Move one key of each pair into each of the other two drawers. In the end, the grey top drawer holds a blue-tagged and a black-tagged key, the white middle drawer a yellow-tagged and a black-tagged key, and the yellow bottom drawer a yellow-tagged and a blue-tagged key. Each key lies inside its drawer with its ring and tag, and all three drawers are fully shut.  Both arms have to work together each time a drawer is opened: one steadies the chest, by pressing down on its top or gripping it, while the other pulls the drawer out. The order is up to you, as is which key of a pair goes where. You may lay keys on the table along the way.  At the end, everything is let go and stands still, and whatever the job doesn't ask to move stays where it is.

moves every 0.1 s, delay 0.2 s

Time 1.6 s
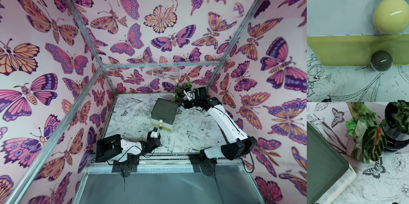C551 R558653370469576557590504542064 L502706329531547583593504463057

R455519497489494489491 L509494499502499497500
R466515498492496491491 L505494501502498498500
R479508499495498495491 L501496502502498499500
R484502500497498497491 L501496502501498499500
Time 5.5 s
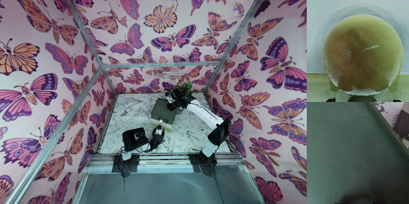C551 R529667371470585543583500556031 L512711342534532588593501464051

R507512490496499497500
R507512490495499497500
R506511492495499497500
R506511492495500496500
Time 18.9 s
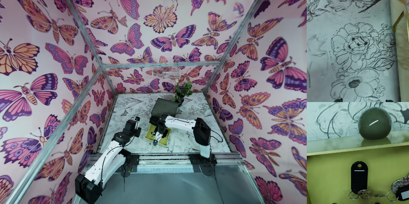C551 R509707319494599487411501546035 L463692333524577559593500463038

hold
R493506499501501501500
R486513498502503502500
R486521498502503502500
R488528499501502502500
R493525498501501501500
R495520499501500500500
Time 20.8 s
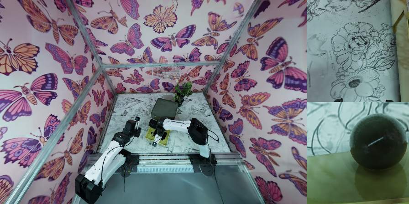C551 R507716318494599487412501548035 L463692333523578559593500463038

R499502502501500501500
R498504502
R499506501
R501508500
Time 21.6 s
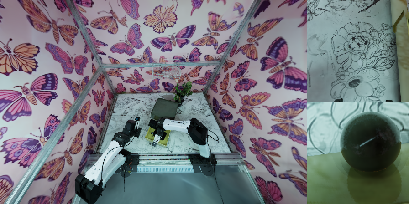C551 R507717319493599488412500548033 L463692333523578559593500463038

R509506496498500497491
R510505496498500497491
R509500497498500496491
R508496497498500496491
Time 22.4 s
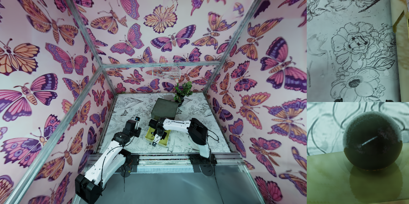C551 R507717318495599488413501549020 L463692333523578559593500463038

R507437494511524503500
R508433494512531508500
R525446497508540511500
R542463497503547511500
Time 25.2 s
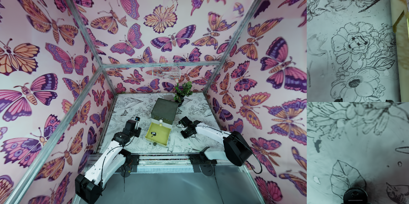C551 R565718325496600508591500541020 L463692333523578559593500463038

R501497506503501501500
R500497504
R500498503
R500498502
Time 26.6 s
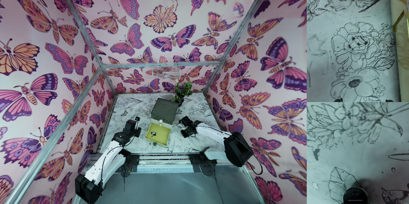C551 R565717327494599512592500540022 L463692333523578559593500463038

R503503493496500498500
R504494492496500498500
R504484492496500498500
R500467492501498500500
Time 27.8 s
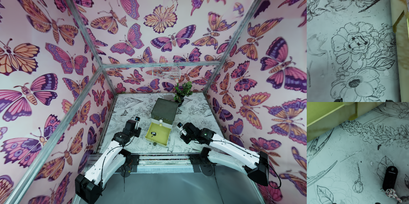C551 R552696315471590533574500567035 L463692333523578559593500463038

R411483517509478507500
R409492522509477507500
R411503519508475507500
R418514517505475506500
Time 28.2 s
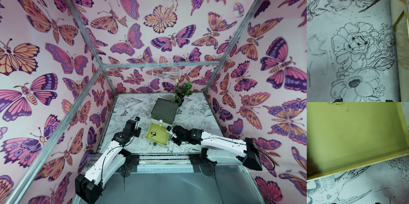C551 R531697315464589529557496582035 L463692333523578559593500463038

R422520514501476506500
R437514514497480506500
R450506514495484506500
R464497514496489506500
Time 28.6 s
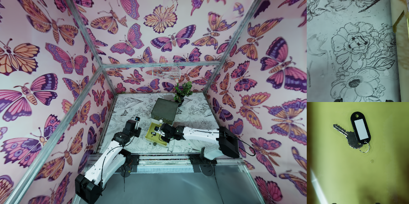C551 R511706320461589522538494592035 L463692333523578559593500463038

R472495514497493506500
R481496507498495505500
R486498502498496504500
R488499499498496503500
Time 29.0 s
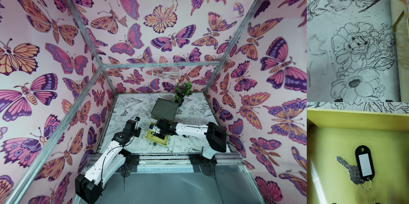C551 R502706325457589516531498595035 L463692333523578559593500463038

R488499499499497503500
R489499500499497503500
R489498500499497503500
R490498500499498503500
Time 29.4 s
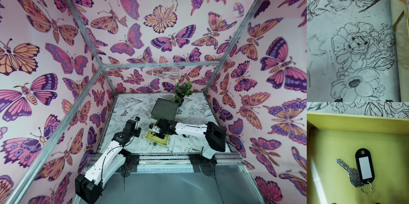C551 R501707325456589515530499595035 L463692333523578559593500463038

R493498501
R496498500
hold
hold
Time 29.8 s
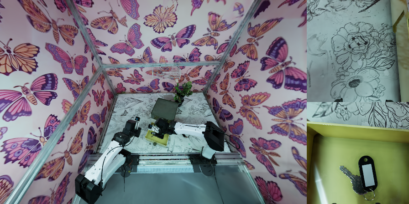C551 R499706325454588513528500596035 L463692333523578559593500463038

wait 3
R492506501502502502500
R484511502504505504500
R483518506502503502500
R486524507499500498500
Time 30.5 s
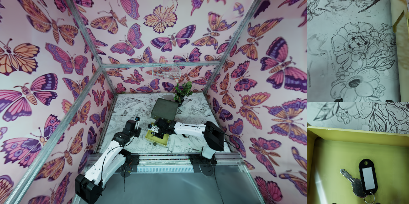C551 R497706326452587514528500596035 L463692333523578559593500463038

R489521513498499497500
R487512519
R493507515
R499509510500501499500
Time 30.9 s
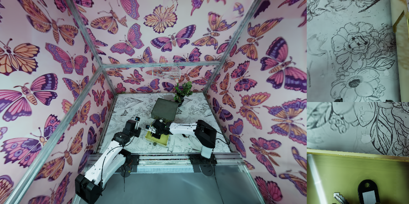C551 R492714328453588513528500596035 L463692333523578559593500463038

R503508505
R503505504
R502502503
R502501503
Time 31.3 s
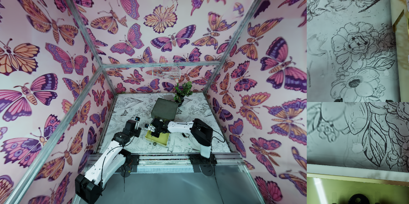C551 R491716331453588512528501596035 L463692333523578559593500463038

R502501502
R502501502
R502501502
R502501502
R502501502
R501501501
hold
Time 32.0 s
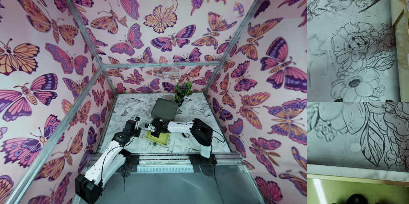C551 R491716331454588513529501596035 L463692333523578559593500463038

hold
R500502500501500501500
R499504501
R500507500
R502510499
R506513496499499500495
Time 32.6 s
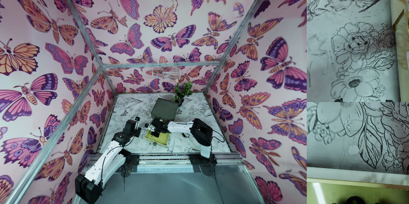C551 R490716332453587514529500596035 L463692333523578559593500463038

R508515494499499499495
R511514493498499497491
R515515491496500494491
R515510492496500492491
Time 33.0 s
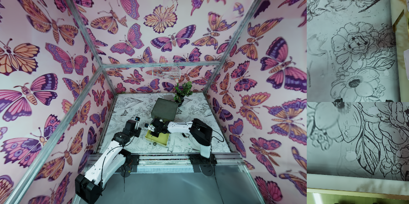C551 R489717333450585516529499596030 L463692333523578559593500463038

R514505493496500492491
R514498491497501492491
R513492490497502494491
R513483487501504497495
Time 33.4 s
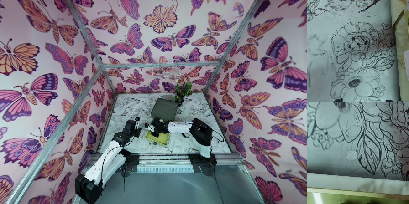C551 R489717333451586515529500596020 L463692333523578559593500463038

R514475486505506500495
R522468481509508500495
R529462482512510500506
R538456485515515500500 L499499502501499500500
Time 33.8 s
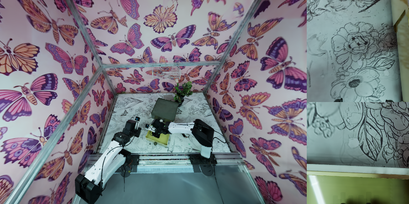C551 R493715330455587518532497595020 L463692333523578559593500463038

R545454487517518499500 L498497504502497500500
R555457490516523501500 L505495505505497499500
R562460494514527504500 L513493505509496498500
R576475495511531508500 L532490503514496496500
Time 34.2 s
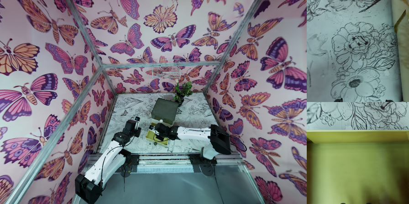C551 R502701325456582537542483589020 L463692333523577559593500464038

R585488495510533511500 L545489501518495493500
R589502495508533513500 L554491496521493489500
R586509497507533514500 L556491496524489485500
R573513508501531515500 L559494493525490483508
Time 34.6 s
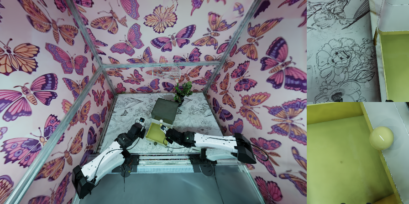C551 R524692322462572557566478572020 L476688331529568567591502458038

R562516518496529514500 L560494492527490481508
R550517534491527510500 L553496504523492482508
R540519541486524507500 L548496516518493483500
R530520549482520505500 L535494534513493486500
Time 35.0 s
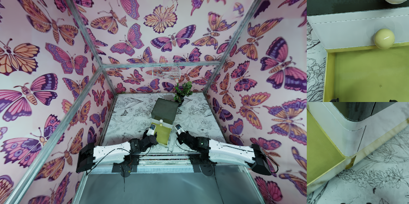C551 R547695326473566570588487546020 L498691325537551577589504455045

R522519554480516504500 L529494542510496490500
R512513556484512506500 L521492541507497493500
R506511554487509507500 L520490533505500495500
R502511541493506507500 L516493521504502496500
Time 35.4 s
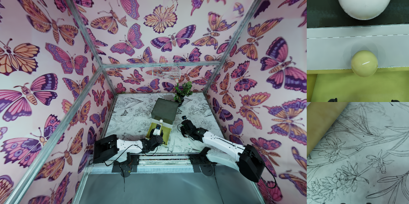C551 R563705343495581559598493517020 L508695334534541585592502462048

R500515531495504506500 L510498515502502498500
R498516517498501504500 L504502508501502500500
R498515511500500503500 L501502504501501501500
R498511506501499502500
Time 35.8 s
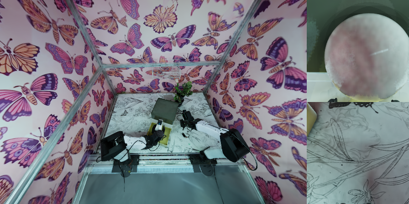C551 R567712355499587549600498506020 L512694342534538586593500463048

R498511500500499501500
R499510496 L501502501
R500508494 L501502501
R500505494 L500502500
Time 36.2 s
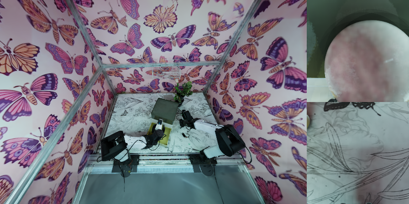C551 R567715358498587549600499506020 L512694342535537586593500463048

R499504494
R500504494
R500504494
R500503495 L499502500
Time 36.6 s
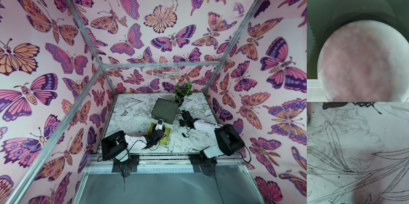C551 R567716358498587549600499506020 L513694343535537586593501462048

R499501497 L499502499
L499502499
L499502499
R500498500 L499502499
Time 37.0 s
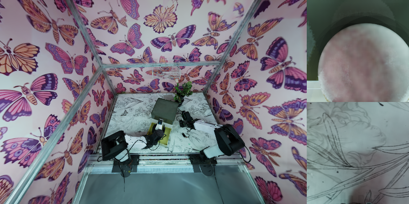C551 R567717357498588548600499506020 L513693343535537586593500462048

R500498501 L499502499
R500498501 L499502499
R499498501 L499502499
R499498500 L499502499
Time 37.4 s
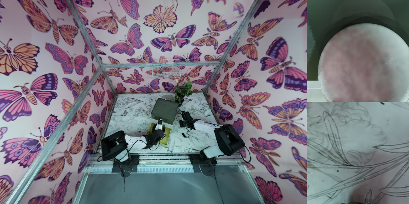C551 R567718356498588548600499507020 L513693343535537586593500462048

R500498501 L499502499
R500498501 L499502499
L499502499
hold
hold
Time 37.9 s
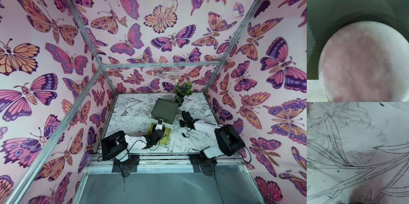C551 R567717357498588548600499507020 L513694343535537586593501462048

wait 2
R500502502
R499504503501500501500
R500504501501500501517
R501506498499500500517
R502508494497500499511
R503508493496500498500
R503500490494499498500
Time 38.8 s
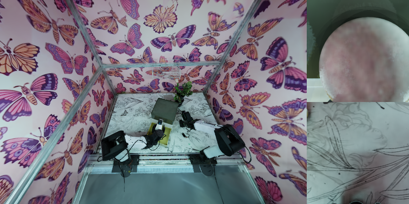C551 R567717357497587549600500507036 L512694342535537586593501462048

R503492487493498498500
R501470488493497499500
R498448493496495500500
R496431496497492502500
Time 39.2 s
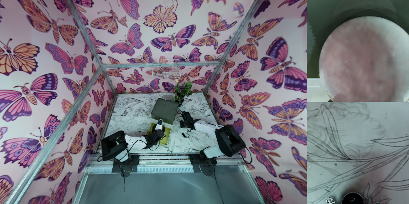C551 R568716354498589546600499507036 L512694342535537586593501462048

R497428493496490502500
R496431490494487501500
R493433488492484500500
R489437489492483500500
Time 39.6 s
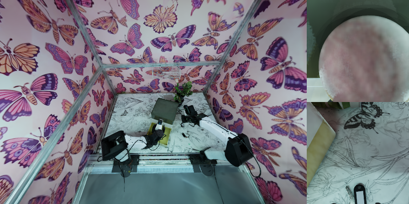C551 R566692358492586550599502513036 L512694342535537586593501462048

R487440490493482499500
R482452494493482498495
R476462498492482497495
R466475505493483495500
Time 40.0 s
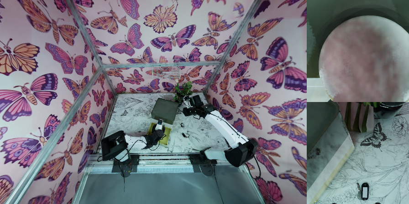C551 R562666359482584551596504527035 L512694342535537586593501462048

R455484511494484494500
R442497517496483495500
R435505524499484495500
R444517521499487496500
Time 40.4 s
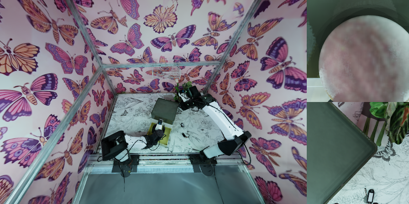C551 R550653364476585547590502543032 L512694342535537586593501462048

R455524517500490497500
R475524511500495498500
R486520508501497499500
R492519505
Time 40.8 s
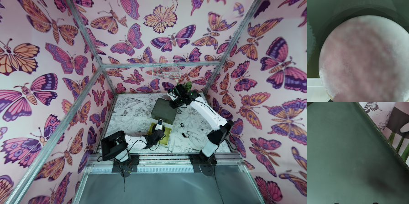C551 R533658369472586541584501555032 L512694342535537586593501462048

R495518504
R495514503
R495512503
R496511502
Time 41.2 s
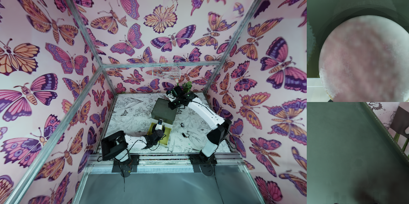C551 R531663370472587541583501556032 L512694342535537586593501462048

R496508502
R497506500
R498505499
R500508496500499499500
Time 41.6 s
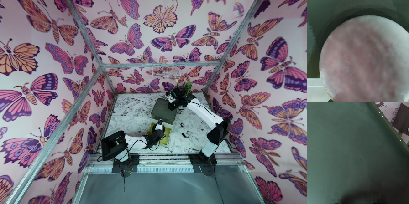C551 R531667371472587540583501556032 L512694342535537586593501462048

R502511494498499498500
R502511494497499497500
R502511494497499497500
R502511494497499497500
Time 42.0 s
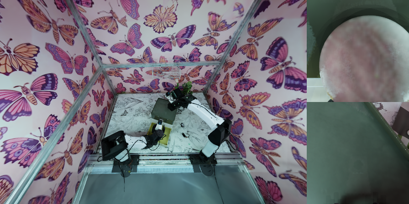C551 R531667371471586542583501556032 L512694342535537586593501462048

R502511494497499497500
R502511494497499497500
R502511494496499496500
R502510494496499496500
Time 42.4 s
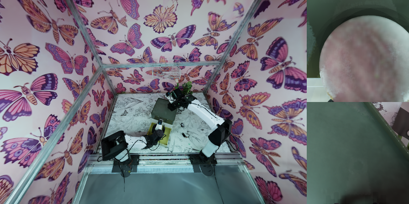C551 R531667371470585543583501556032 L512694342535537586593501462048

R502510494496499497500
R502510494496500497500
R501509495496500498500
R501509495497500498500
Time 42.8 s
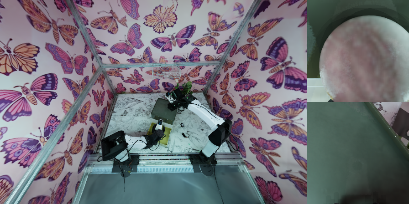C551 R531667371471585543583500556032 L512694342535537586593501462048

R501509495497500498500
R501509496497500498500
R502509496496500498500
R502508496497500498500
R502508496497500498500
R502508496497500498500
R502508496497500498500
R502508496497500498500
R502508496497500498500
R502508496497500498500 L500500500500500500495
R501508496497499498500 L500500500500500500495
R501508496497499498500 L500500500500500500491
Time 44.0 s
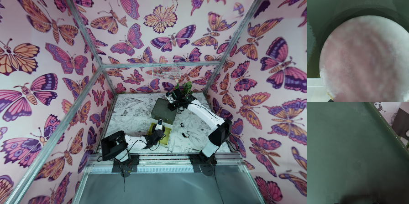C551 R531667371471585543583500556032 L512694342535537586593501462047

R502508496497500498500 L500500500500500500491
R502508496497500498500 L500500500500500500491
R502508496497500498500 L500500500500500500491
R502508496497500498500 L498502500499499501491
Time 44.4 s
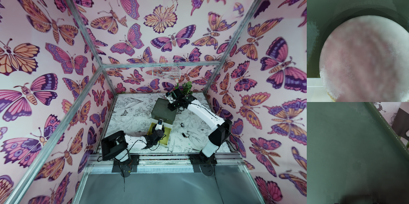C551 R531667371471585543583500556032 L512694342535537586593501462035

R502508496497500498500 L496503501499498502491
R502508496497500498500 L491506493497497504491
R501508496497499498500 L487508485495497506495
R501508496497499498500 L479509473492497508495
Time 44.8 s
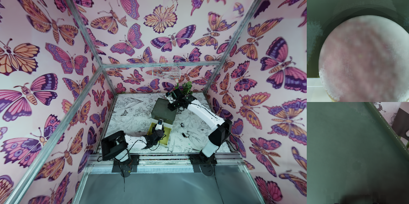C551 R531667371471585543583500556032 L512694342535537586593501462029

R502508496497500498500 L473510464490497510495
R502508496497500498500 L469510458488497510506
R502508496497500498500 L468509456488497510500
R502508496497500498500 L467508455488497510500
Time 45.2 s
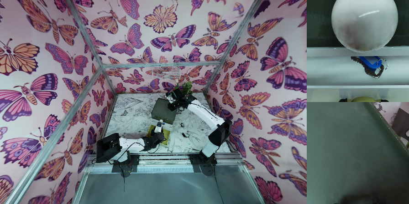C551 R531667371471585543583500556032 L509694334533543584593501463029

R502508496497500498500 L467506456488496510500
R501508496497500498500 L470505458487497510500
R502508496496499498500 L472504460487497509500
R502508496496499498500 L475503465488497507500
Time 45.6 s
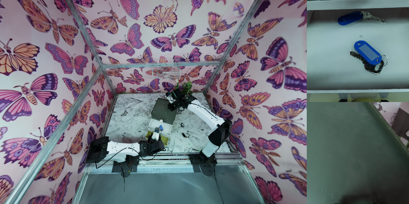C551 R531667371471585543583500556032 L504694320532553579592501462029

R502508496497500498500 L479502470489497505500
R502508496497500498500 L485500478492498503500
R502508496497500498500 L489499484494499502500
R502508496497500498500 L492498490495499501500
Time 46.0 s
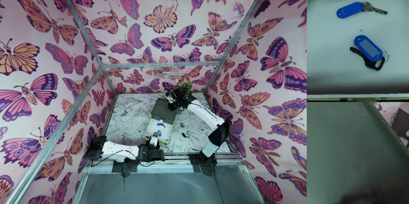C551 R531667371471585544583499556032 L500694309529561574592502462029

R502508496497500498500 L494498494496499500500
R502508496497500498500 L495498496496499500500
R502508496497500498500 L496498497497499500500
R502508496497499498500 L496498497497499500500
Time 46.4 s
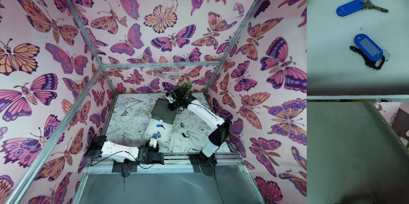C551 R531667371471585544583499556032 L499694307529562573593501462029

R502508496497499498500 L496498497497499500500
R502508496497500498500 L496498498
R502508496497500498500 L497498499
R502508496497500498500 L498498500
